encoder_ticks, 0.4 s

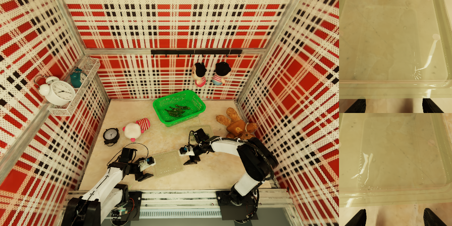R joints 32 98 46 -21 -42 -64, 210 -39 37, -16 69 -70, 97 22 0, 66. L joints -9 55 15 -29 41 56, 144 167 34, 15 -70 -70, -97 -25 5, 66. Camera -118 59 880, 64 -1 -77, -1 -100 1
2411,3159,2575,1811,1568,1319,66,1944,2668,2214,1714,2516,2688,66

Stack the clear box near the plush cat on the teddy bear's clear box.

2447,3187,2576,1851,1570,1345,65,1883,2690,2192,1829,2483,2620,66
